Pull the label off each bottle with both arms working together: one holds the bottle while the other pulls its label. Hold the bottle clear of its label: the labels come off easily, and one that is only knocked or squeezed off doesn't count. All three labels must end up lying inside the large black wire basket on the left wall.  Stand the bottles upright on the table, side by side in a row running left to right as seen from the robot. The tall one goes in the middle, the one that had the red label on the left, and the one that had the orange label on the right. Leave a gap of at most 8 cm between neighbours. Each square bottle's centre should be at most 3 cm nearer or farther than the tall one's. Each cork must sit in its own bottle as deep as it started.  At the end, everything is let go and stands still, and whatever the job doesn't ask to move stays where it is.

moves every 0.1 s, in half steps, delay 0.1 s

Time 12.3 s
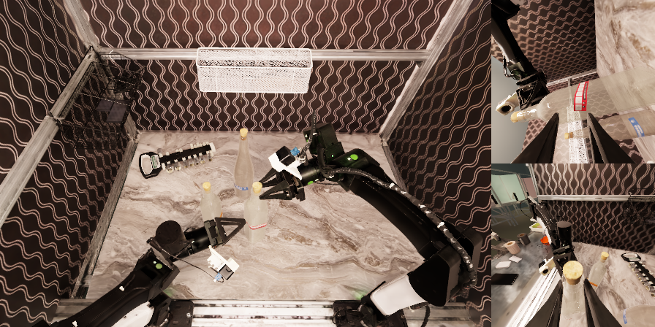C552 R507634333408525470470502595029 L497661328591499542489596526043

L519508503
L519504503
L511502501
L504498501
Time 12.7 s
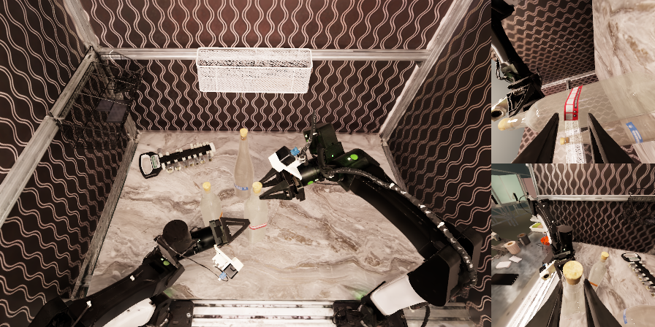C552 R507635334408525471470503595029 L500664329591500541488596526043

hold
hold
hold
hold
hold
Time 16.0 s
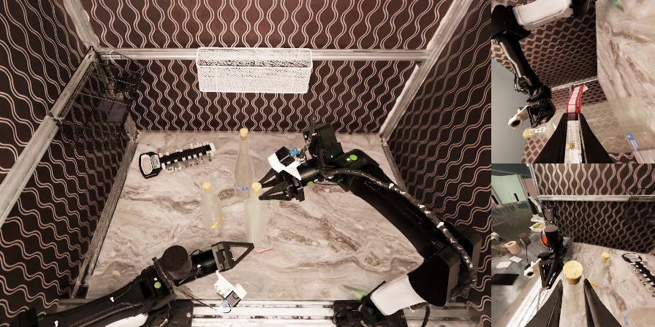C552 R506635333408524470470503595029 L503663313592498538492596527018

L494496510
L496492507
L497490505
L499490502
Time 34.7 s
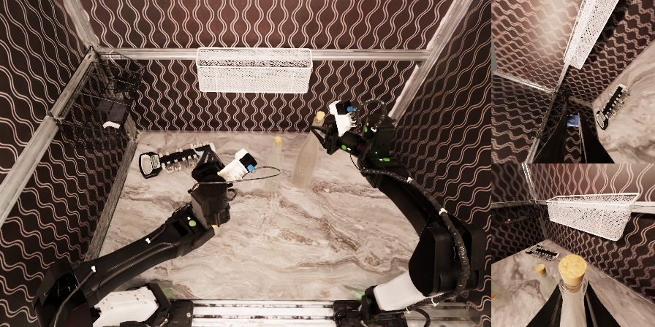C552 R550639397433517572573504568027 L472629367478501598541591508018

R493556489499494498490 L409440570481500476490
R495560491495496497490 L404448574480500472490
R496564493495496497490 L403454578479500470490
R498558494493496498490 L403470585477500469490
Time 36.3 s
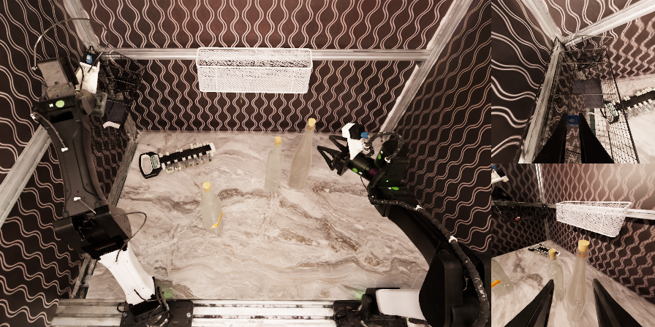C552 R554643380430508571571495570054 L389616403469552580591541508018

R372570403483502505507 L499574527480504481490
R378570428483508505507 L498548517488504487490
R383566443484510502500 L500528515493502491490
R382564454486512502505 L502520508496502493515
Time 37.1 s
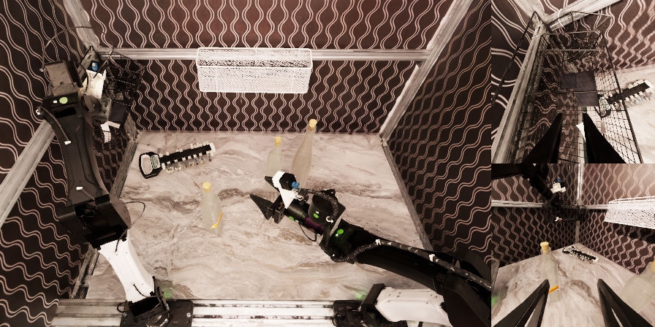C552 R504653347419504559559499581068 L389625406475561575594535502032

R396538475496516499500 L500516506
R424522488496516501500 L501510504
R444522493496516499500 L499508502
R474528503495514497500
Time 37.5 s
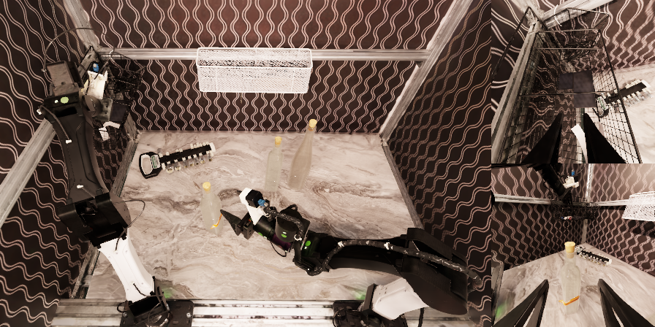C552 R487657340419503558558499581068 L389627407478562575594533501032

R490532509494512493500
R499536511492510492500
R498536509491508490500 L498496501
R496540507491506488500 L498494501
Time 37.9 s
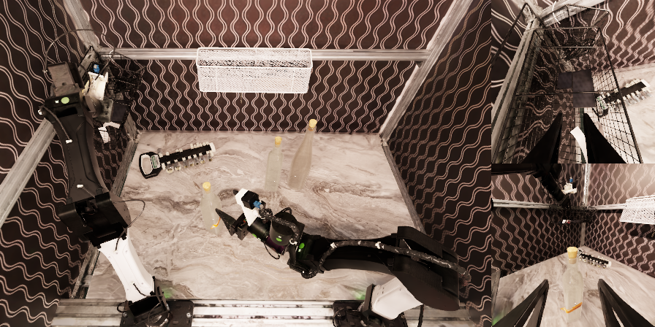C552 R484655340421499562562500579068 L390628407478563574595532501032

R495542505491504488500 L498494501
R495540504492502488500 L498494499
R496534501493502489500 L499494498
R498522499495500491500 L499496498
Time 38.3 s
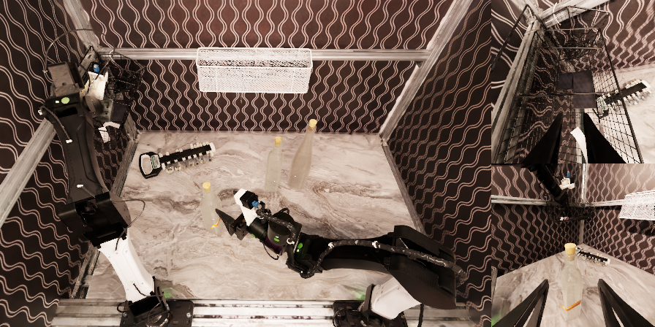C552 R484658341423503563563500577069 L389628407478562575595532501032

R499510498 L499496498
L499496498
L499496498
R500494500 L499496498
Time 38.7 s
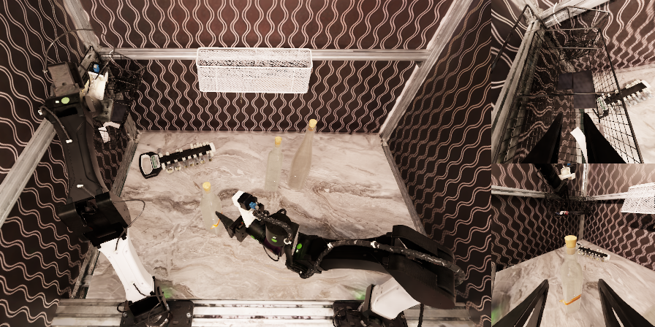C552 R484661341423507563563500577069 L389628407478562575595532501032

R500492500 L499496498
R500492500 L499496498
R500494500 L499496498
R500494500 L499496498
R500494500 L499496498
R500494500 L499496498
R500496500 L499496498
R482494511
R465492524
R439498542
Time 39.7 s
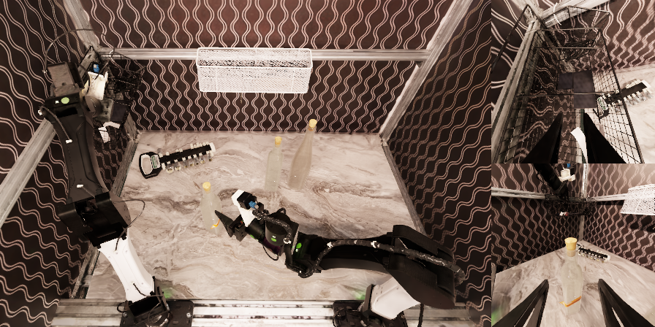C552 R482659341423505563563500577069 L389628407478562575595532501032

R423516552
R432530554496500493500
R446534546496500493500
R472530526496500493500 L504480491504500501500
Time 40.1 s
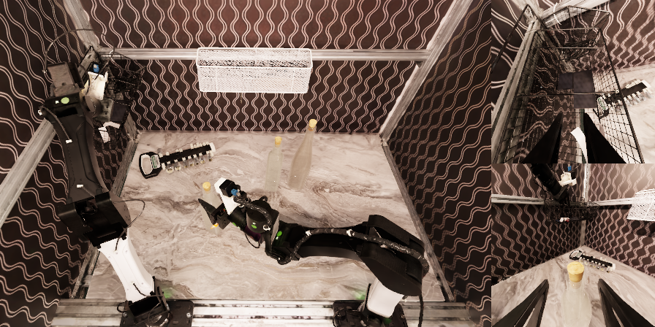C552 R471657349423503563563501577069 L389628407478562575595532501032

R487526512496500495500 L508464483509500502500
R495524505498500494500 L519442472516500504500
R497524505496500495500 L529426461521500507500
R497524505498500494460 L546438456523500508500
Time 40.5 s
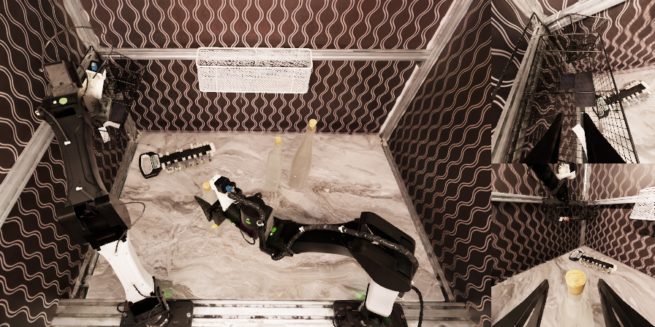C552 R468658351423503563563501577069 L390623404477560577594533502032

R497524505498500494460 L558456461521498509500
R497522505498500494460 L577490462519498509500
R499516502499500496471 L591506469517498510500
R498516501499500496472 L606520456520496513500
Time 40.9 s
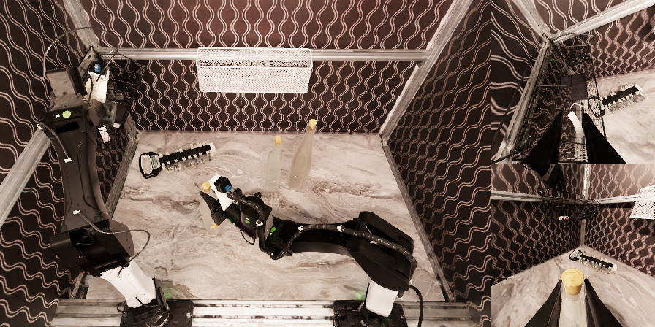C552 R468658351423504563564501577029 L400618395475552582593537505032

R500516500499500496472 L614516448525494516500
R500516500 L614522433529494517500
R500516500 L608520425534494518500
R500496500 L592530419538494519500
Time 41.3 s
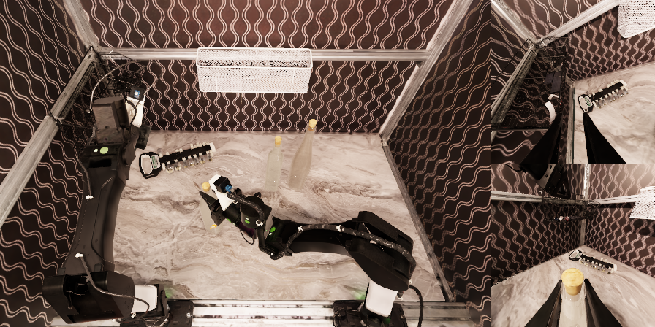C552 R468658352423503563564501577029 L422625384475544586590544504032

R500474500 L582538415538494519500
R506438498496494495490 L573548410540496518496
R515402496497490497490 L566550407543498519500
R542392486500472500490 L563556404543500519500
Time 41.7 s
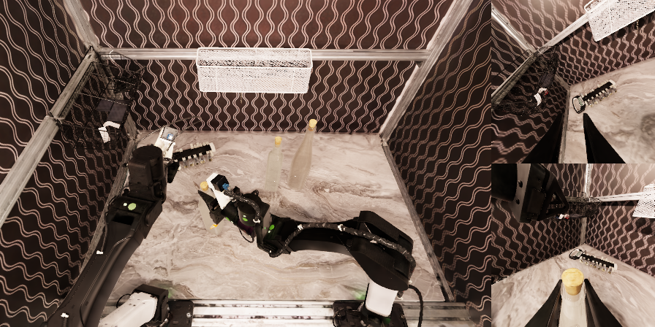C552 R467658352423506563563500578029 L438633369476530592586550506031

R564380476504458507490 L565558403542502517500
R575370471507446517490 L570558406535504515500
R576366460511440524490 L571558410530504512500
R561366450514438527490 L569554419523502508500
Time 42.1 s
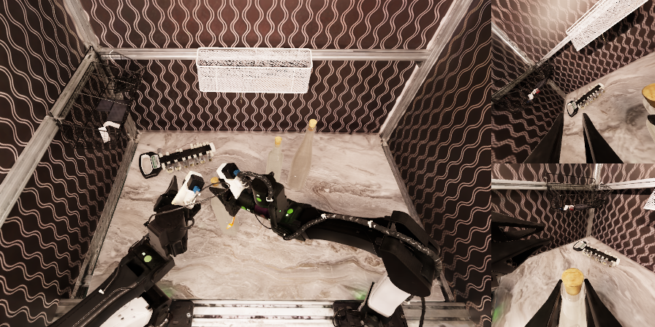C552 R477656354415520548550503587029 L456647350488508599582557505029

R550372441516440527490 L565558426517502508500
R536380440518448526490 L564558433510502506500
R530386442520456526490 L569562435505506505500
R520390451521468525490 L578564437501510502495
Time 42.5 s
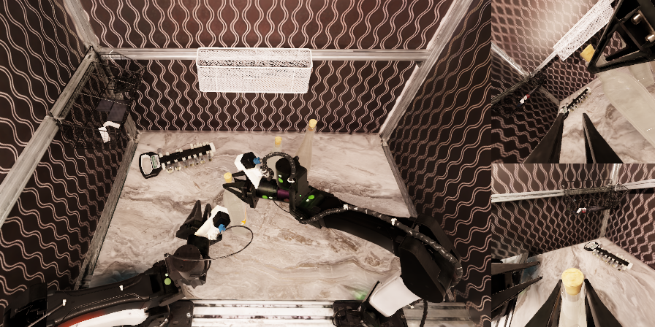C552 R485651352406519527529509595029 L472658338499500600578563500029

R516392458523480525490 L584568437500512500495
R511392466523488525490 L579562449499514498500
R513392473526492526490 L574560461499514496500
R513392478526494526490 L545530496499508490500
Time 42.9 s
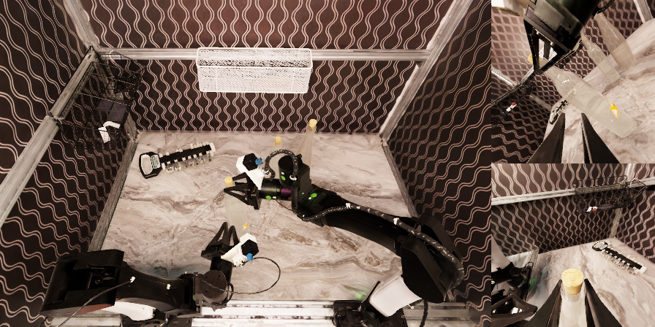C552 R485651349403519518520511597029 L489671329510502599571570491024

R513392478526496526490 L527506524498504486500
R512398482523498525490 L513494523500502485500
R509414489520498521490 L508498514500504492500
R505442495517500516490 L510506499499506498500
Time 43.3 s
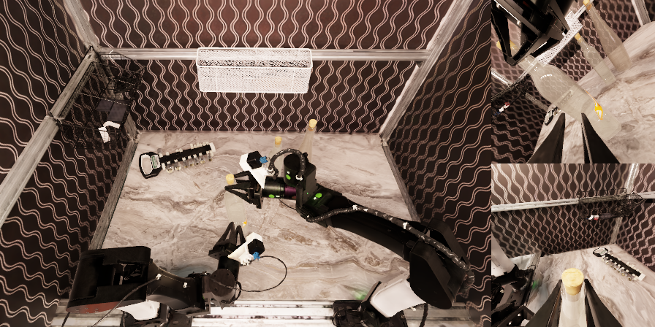C552 R486643346402512517518507598029 L492672331510502600575566492024

R498470501509500510490 L510508497498506501500
R497488505 L510510497499506502500
R498496507 L508510498499506502500
R497500505 L506508498
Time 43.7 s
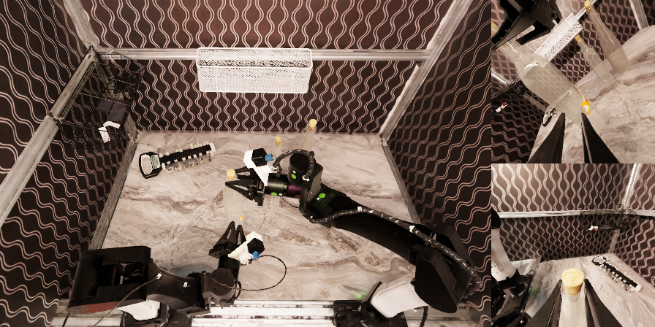C552 R487637346402505516517502599029 L493672331511502599576564490024

R497502505 L503508497
R497502505 L501508498
R497502505 L499508498
R499502504 L498506501
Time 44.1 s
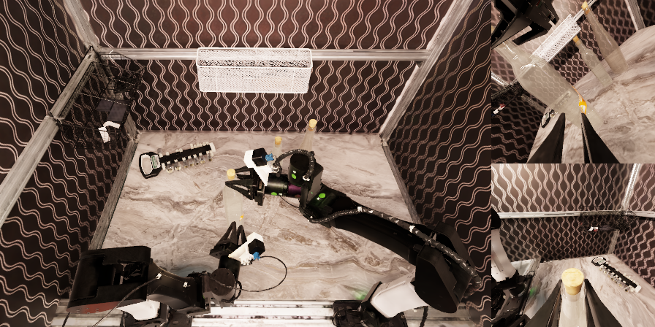C552 R487637346402505516517502599029 L493672331513502599576565489024

R499502504 L498504501
R499504502
R499504502
R499506502
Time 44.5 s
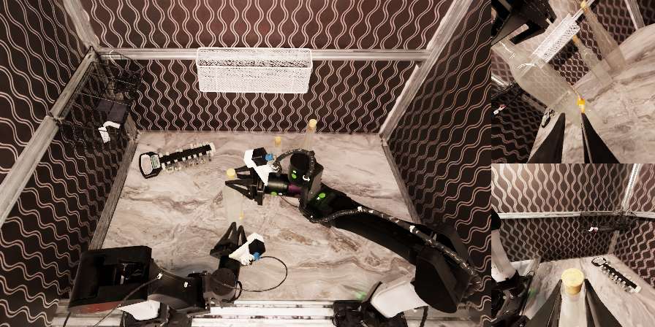C552 R486637346401505517517502599029 L493673331513502599575565489024

R499506502
R499504502
hold
hold
hold
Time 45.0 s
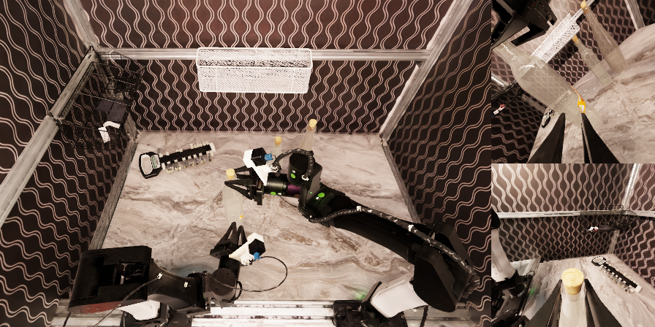C552 R486637346402505516517502599029 L493673331513502599575565489024

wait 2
L498504501500498492500
L501506502498498484500
L501508504495496468500
L500504506495496452500
L502506506493496438500
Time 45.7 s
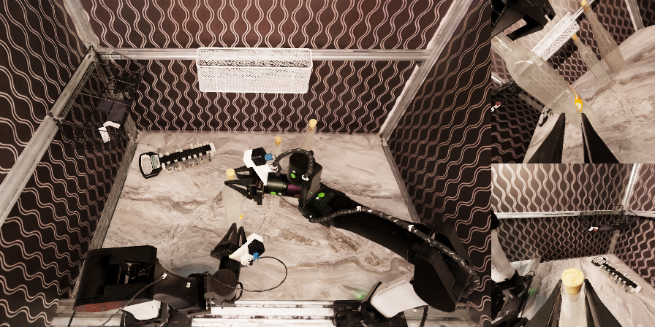C552 R486637346402505516517502599029 L494675331513503599578561488024

L502506508493496427500
L501504510493494421500
L501504512492494419500
L501502512494494427500
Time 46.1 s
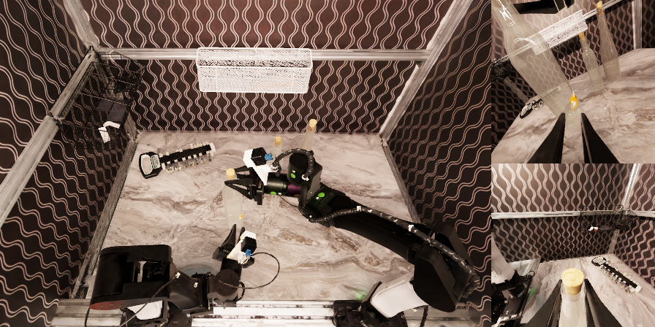C552 R486637346402505517517502599029 L494678332512504599592536487024

L503498512494494433500
L503494518496496447500
L506490523497496459500
L508490529499498473500
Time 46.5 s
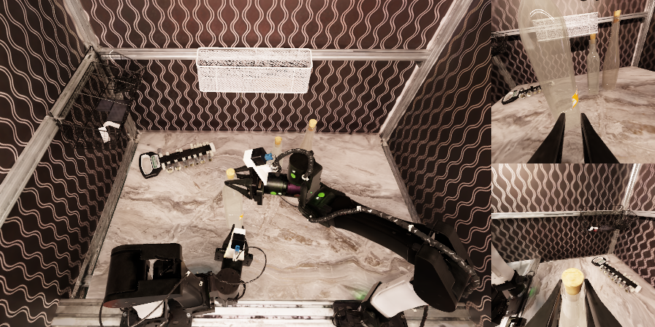C552 R486637346402505517517502599029 L494679334510504599599510489024

L514490529502500483500
L514492521501502489500
L514490513502502491500
L514488506502502491500
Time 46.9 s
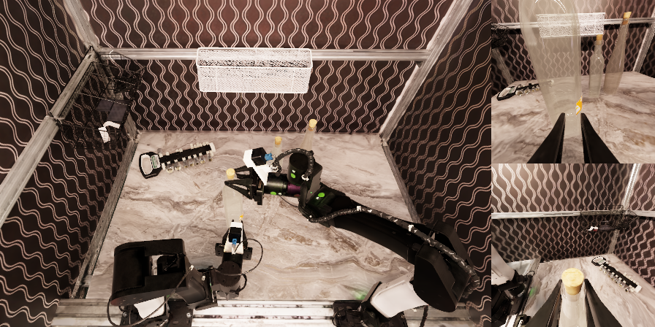C552 R486637346402505517517502599029 L494679337509504599599504491024

L512486505502502491500
L510488506502500493500
L507488504502500493500
L507490504
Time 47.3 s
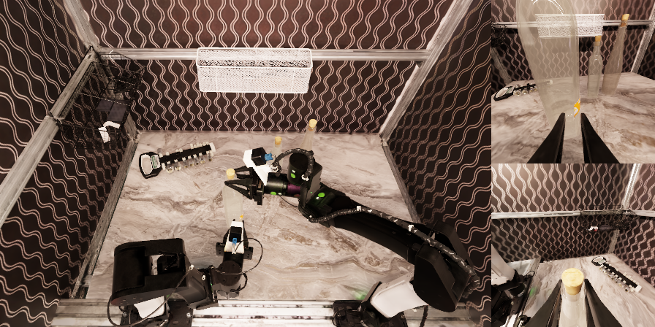C552 R486637346402505517517502599029 L494679338510504599599503490024

L505494503
hold
hold
hold
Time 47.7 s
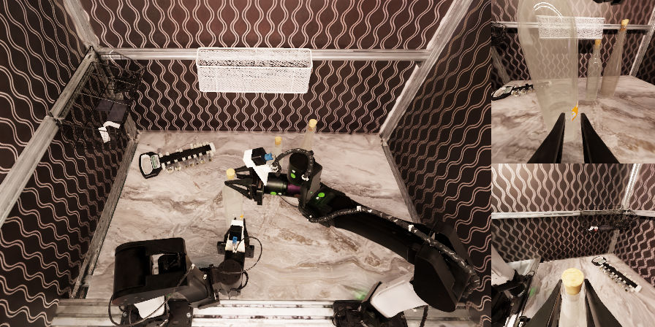C552 R486637346402505517517502599029 L495678338510503599599500490024

hold
L500502500501500502477
L500500500501500502477
L500500500501500502492
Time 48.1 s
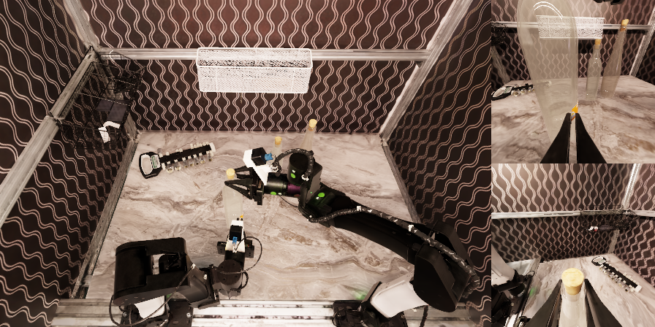C552 R486637346402505517517502599029 L495678338510503599599500490009

hold
hold
hold
L505500496
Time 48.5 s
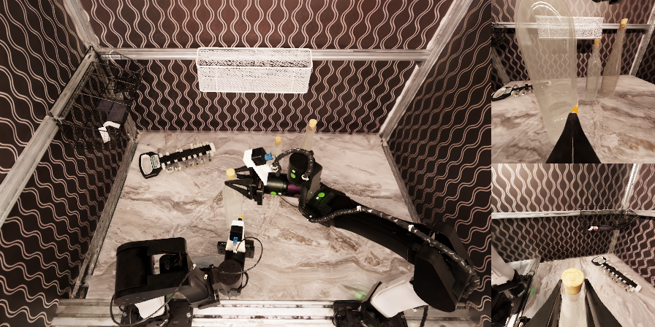C552 R486637346402505517517502599029 L495678338510503599599501490002

L513500494
L520500490
L524500489
L537500477
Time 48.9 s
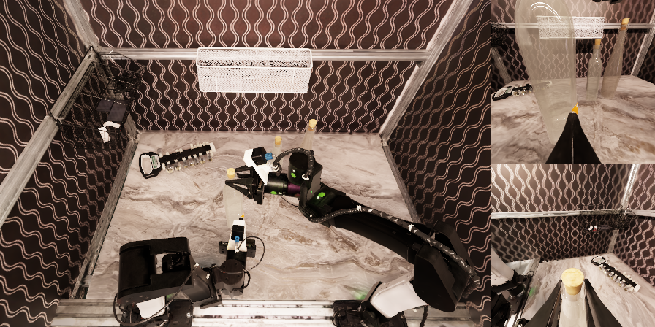C552 R486638347402506517517502598029 L496678338508503600600501492002

L550500470
L549500466
L536504472
L516506481
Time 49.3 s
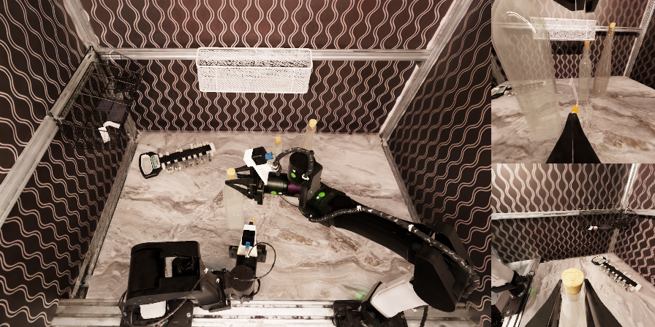C552 R486638347402506517517503598029 L504677334512502599599499488002

L505506488499496504499
L496506495
L496506495
L499506496
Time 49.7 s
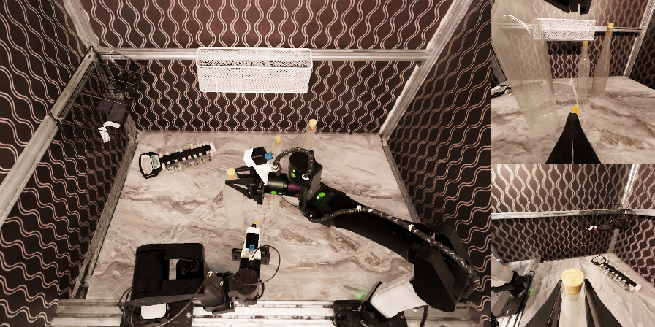C552 R486638347402506517517503598029 L506677333510502599599499490002

L501504496
L501504498
hold
hold
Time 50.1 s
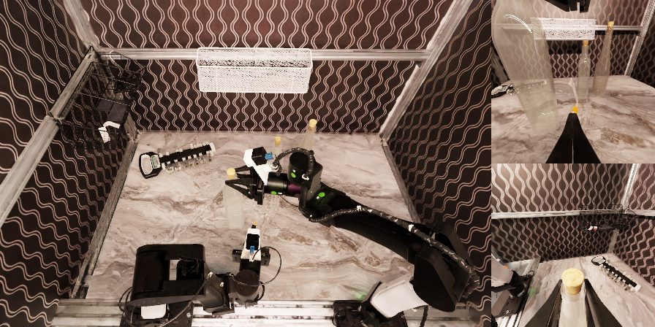C552 R486638347402506517517502598029 L506678333510502599600500490002

hold
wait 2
R498498521500504500490
R495498541500508500490
R509498572500516500490
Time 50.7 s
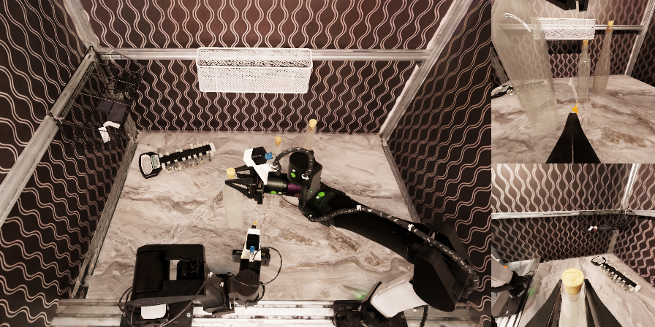C552 R486637347402505517517502598029 L506678333510503599600501490002

R528504596499522498490
R579508592499524498490 L484486509500496506499
R618510575499522498490 L465474516500490515499
R645512545498516499490 L433450529501482525499
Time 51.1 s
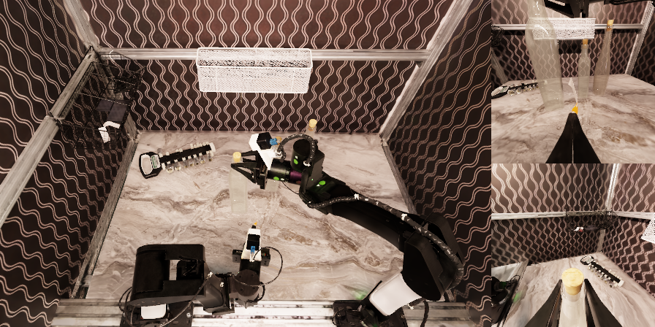C552 R490637360404505526526502596029 L506678333510503599600502490002

R658512517498508499490 L403434541501474535499
R656504494500500500490 L375426551499468550499
R652502485500496500490 L365424554496464561499
R647514485498494499490 L363426554490464569499
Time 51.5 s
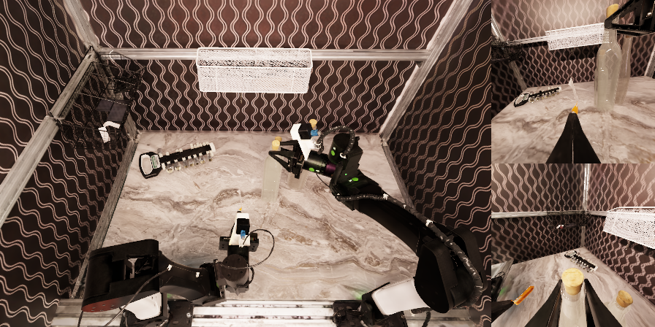C552 R520637372409504541541501591029 L492664339496502600599513504002

R645524485496494499490 L368434555483466575499
R641532492491494498490 L379436556477470577499
R639534499491496498490 L389432557473476574499
R629532516492498500490 L392430561466482572499
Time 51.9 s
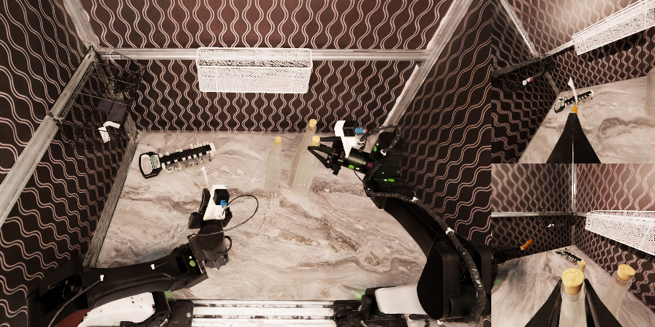C552 R547636376412503547547499588029 L469650349472502596588540525002

R622536535490500501490 L393430565459486569499
R593540574488506501490 L394430568452492565499
R568536604490512503490 L397432570449498562499
R540546601492512502490 L402436573441506558499
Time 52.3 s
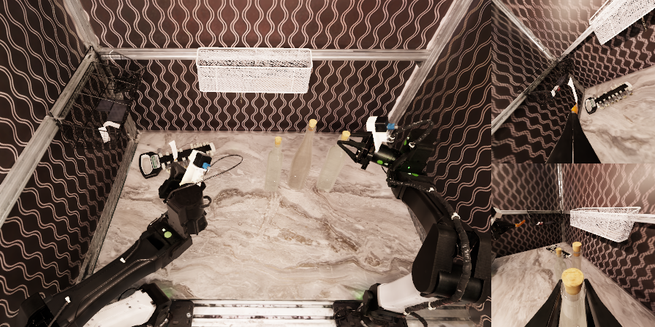C552 R567639383415503553553500585029 L451637359457505590570565530002

R522560589492512502490 L407440577436510555499
R512574551490510503490 L413442578433516550499
R504580524490506503490 L415444575432520546499
R499566504493502504490 L417454568432520546499
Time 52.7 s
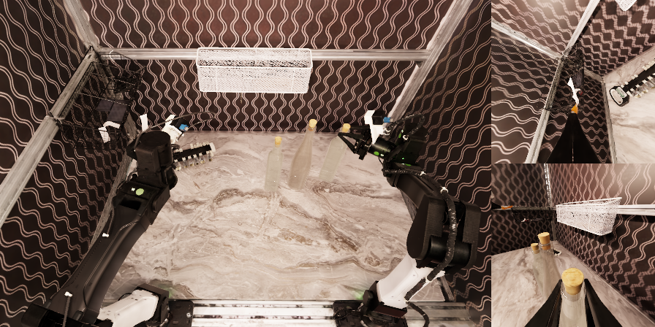C552 R573647399419504559559499581029 L428620373448519583547588509002

R495564495491500505490 L419462562431520544499
R494562493489500505490 L425480552432520546499
R494560493486498504490 L425488543432518546499
R494550493485498504490 L429502530432518548499
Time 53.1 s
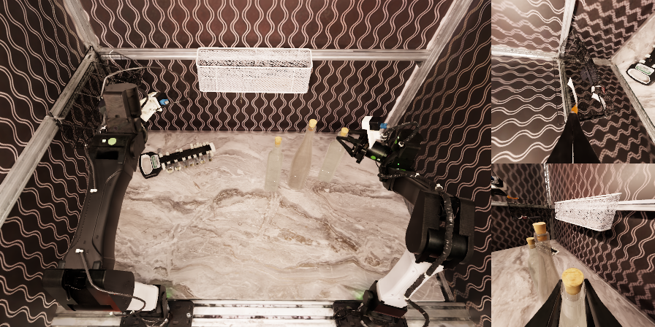C552 R573651400420502559559496580029 L414612384446531578529594483002

R494544493485498504490 L432510523434514547499
R493540491485498504526 L436524516432514546499
R493540491485498504526 L435532514434514545499
R493542491483498505523 L440546516437516534499
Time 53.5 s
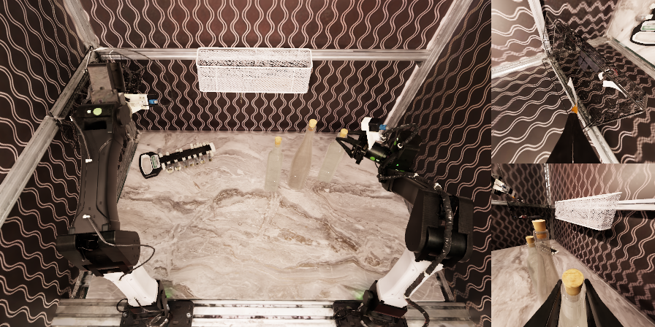C552 R573653400420502559559495580031 L402611391442542569506587452002

R493550491477498506500 L445558517440516525499
R507550481475498507500 L462562521453516509499
R522542473477498506500 L477568523462516496499
R549528458479498506507 L490558515473514491499
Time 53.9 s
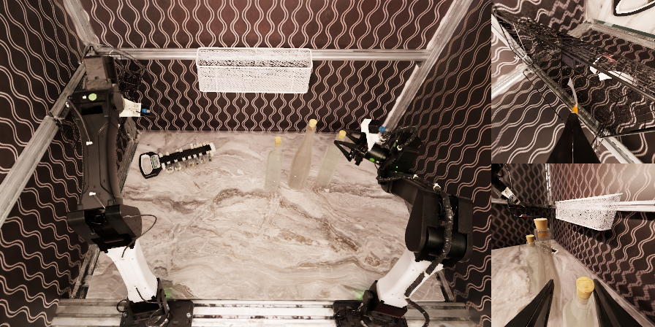C552 R574653400420501559559493580054 L393620396440554558489567427002

R567524440479498506507 L495542512483512490499
R573514434483498505508 L498524501490508492499
R568500431488496503500 L498506499498504494499
R550494441492494502500 L496498499501502496521
